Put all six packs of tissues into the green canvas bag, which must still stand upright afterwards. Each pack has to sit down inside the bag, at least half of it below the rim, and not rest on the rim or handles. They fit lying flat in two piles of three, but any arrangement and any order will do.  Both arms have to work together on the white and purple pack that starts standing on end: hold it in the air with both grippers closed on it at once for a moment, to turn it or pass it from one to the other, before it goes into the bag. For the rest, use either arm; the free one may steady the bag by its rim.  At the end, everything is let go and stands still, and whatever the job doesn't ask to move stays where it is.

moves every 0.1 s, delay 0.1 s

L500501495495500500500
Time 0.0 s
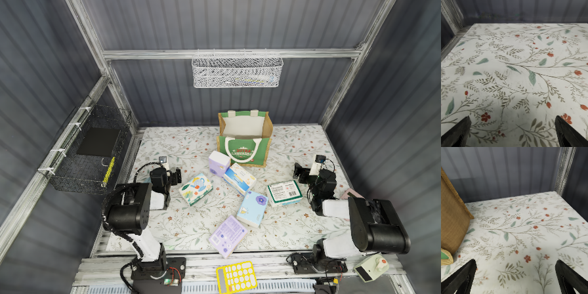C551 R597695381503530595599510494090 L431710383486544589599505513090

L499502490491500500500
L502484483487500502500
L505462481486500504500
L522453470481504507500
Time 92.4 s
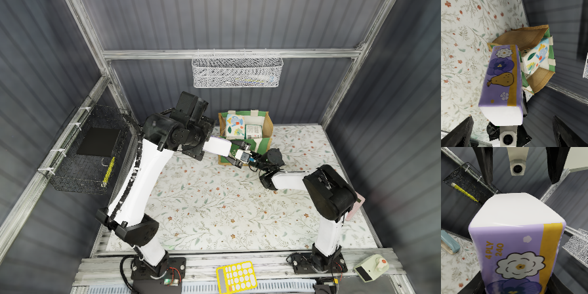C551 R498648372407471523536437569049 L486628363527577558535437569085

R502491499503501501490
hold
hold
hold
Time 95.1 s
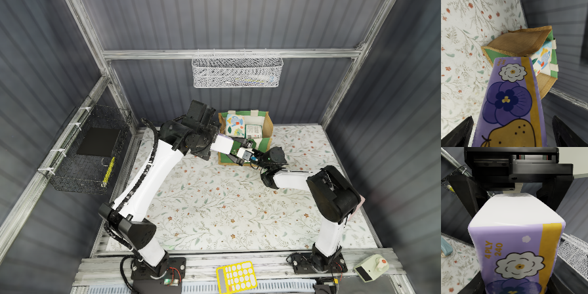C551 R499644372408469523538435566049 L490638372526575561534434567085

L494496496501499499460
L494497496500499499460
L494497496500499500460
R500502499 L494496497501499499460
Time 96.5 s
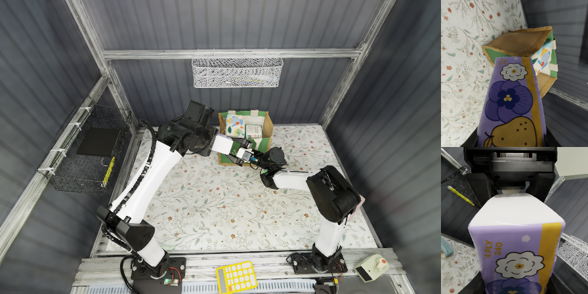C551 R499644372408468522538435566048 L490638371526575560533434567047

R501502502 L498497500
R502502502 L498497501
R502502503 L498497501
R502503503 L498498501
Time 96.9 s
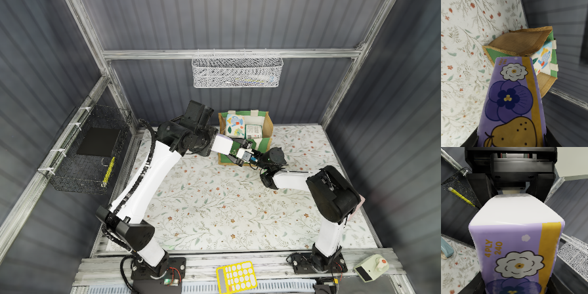C551 R498644371408468522538435566048 L489638370526575560533434568047

R502503503499501500540 L499498502
R502503504499501500540 L499498502
R502502504499501500537 L499498502
R499499501500500500506 L507503500
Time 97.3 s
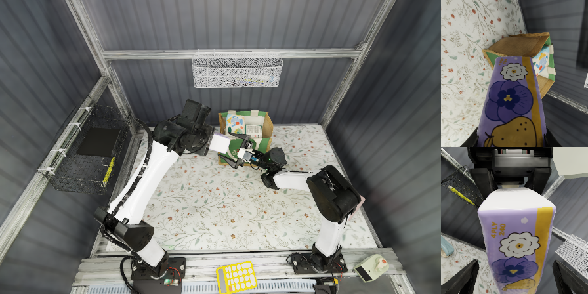C551 R500645372408469523538436566086 L486636371524574563532433567047

R497499499 L512509500498504499490
R497499499 L511510502498503499490
R498499500 L511510502498503499490
R498499501 L510509502498503500490
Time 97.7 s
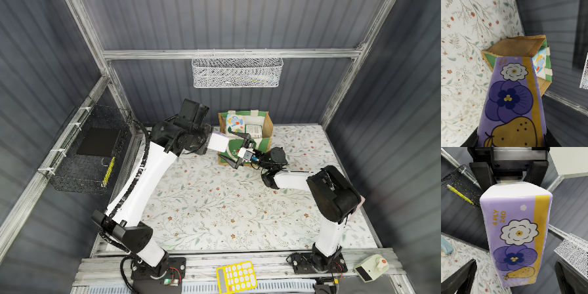C551 R500645373408469523539436566090 L486635371524573563531432567047

R505499496501499501500 L508508502
R511499491502497502500 L505507502
R528508487500497501500 L496498511506501507490
R541517483497497499500 L488488518514500515490
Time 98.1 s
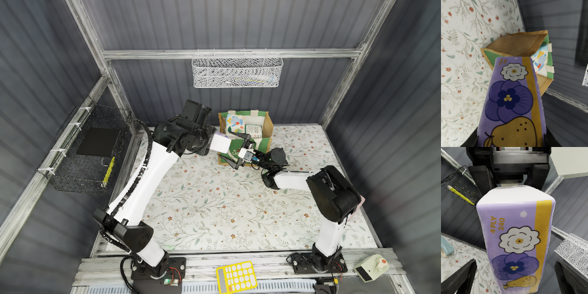C551 R501646372408468523538436567090 L488636371526574562532433567047

R563530487480503497500 L479467531526499527490
R576533488466508496500 L473450542536496536490
R576533489454515496500 L481439551543495541490
R569536493447521495500 L491432556546494543490
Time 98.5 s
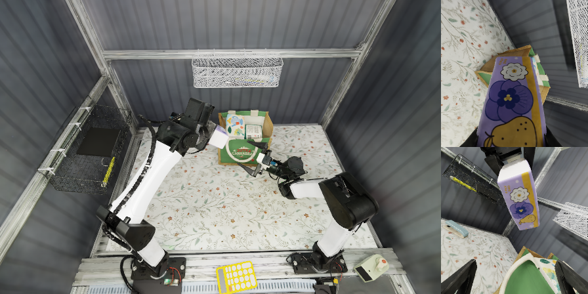C551 R522658371409480538542452577090 L485631379511564576550430551047

R557539495446525494500 L513440556543497545490
R551546495445527492500 L531451556539499547490
R551554494445530490500 L550472548531505547490
R553558491444532488500 L562485540524510545490
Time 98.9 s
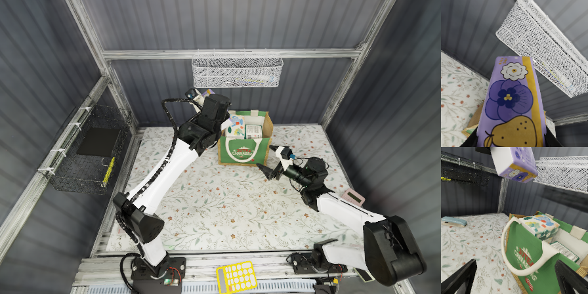C551 R541661368422505562561485578090 L493620395496531595580445522047

R559549486447536485500 L567501526515515541490
R564542480449538482500 L569510517508517538490
R565533475454538479500 L564514504503518530490
R564527473457537477500 L561516495498519524490
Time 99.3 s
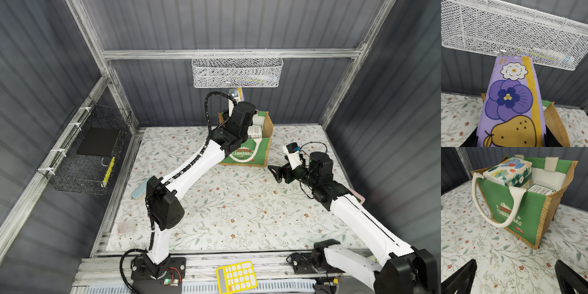C551 R558670367450547573584506553090 L517630404503522598599483501047

R547516480469527482500 L544509491498514514490
R530508489480517487500 L530503493498509508490
R515506492489508493500 L512498496499504504490
R506502495495503497500 L503494499
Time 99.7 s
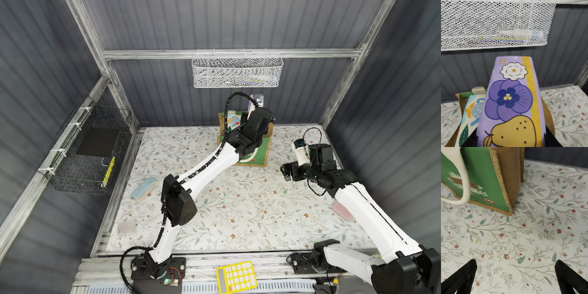C551 R571673364480573565596503527090 L532636402515526595599498485047

R501498497 L498494500
R499495499 L498494501
R498494501 L498494501
R497493502 L498494501
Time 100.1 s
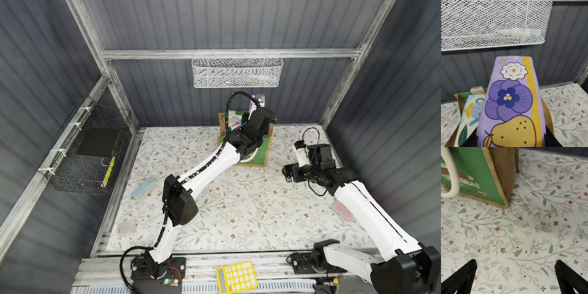C551 R573675362483577562597501525090 L533636402515526595599499484047

R497493502 L498494501
R497494502 L498497501
R498496501
R498498500 L499502501
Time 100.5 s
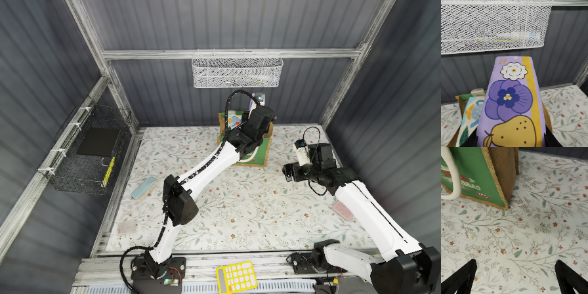C551 R572674363483576563597501525090 L533634401516526595599499484047

R498498500
R499498500
R499498500
R499498500
